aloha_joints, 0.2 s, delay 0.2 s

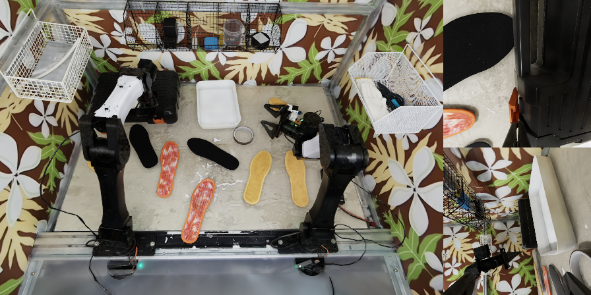R joints -4 117 46 65 -52 90, 459 -195 120, 65 76 -7, -11 1 -99, 84. L joints -8 125 115 -67 -6 -97, 473 259 113, 23 8 -97, 97 -2 23, 0. Camera -147 8 871, 52 -3 -85, -2 -100 2
[-0.148, 2.178, 2.005, -1.177, -0.097, -1.697, 0.00, -0.071, 2.040, 0.809, 1.126, -0.908, 1.569, 0.93]

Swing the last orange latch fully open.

[-0.169, 2.218, 2.062, -1.203, -0.021, -1.759, 0.00, -0.071, 2.040, 0.809, 1.126, -0.908, 1.569, 0.95]
